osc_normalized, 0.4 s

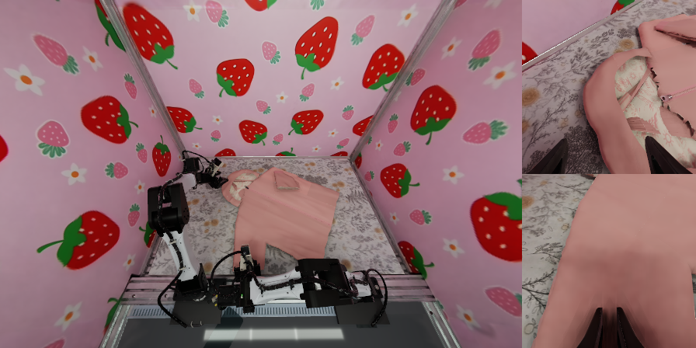R 110 125 23, 79 10 -60, 12 -99 0, 14. L 513 281 93, 54 -60 -59, -73 -68 2, 73. Camera -52 63 799, 64 0 -77, -1 -100 0

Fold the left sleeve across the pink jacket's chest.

[0.057, -0.031, 0.171, 0.201, 0.386, 0.002, 1.00, 0.000, 0.000, 0.000, 0.000, 0.000, 0.000, -0.54]
